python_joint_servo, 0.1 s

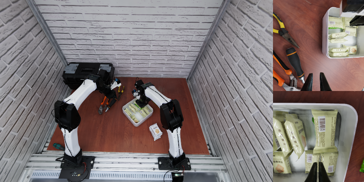R joints 28 120 101 -64 -1 -14, 383 -105 74, 7 7 -99, 65 -76 0, 2. L joints -18 116 109 -67 22 25, 408 104 156, 12 -43 -89, -74 -64 21, 16. Camera -114 -57 900, 61 0 -79, 1 -100 1
right.servo_j([0.480, 2.103, 1.768, -1.120, -0.024, -0.239])
right.gripper.move(0.002)
left.servo_j([-0.314, 2.023, 1.895, -1.163, 0.376, 0.433])
left.gripper.move(0.016)

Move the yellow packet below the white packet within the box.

right.servo_j([0.481, 2.096, 1.764, -1.112, -0.024, -0.239])
left.gripper.move(0.015)
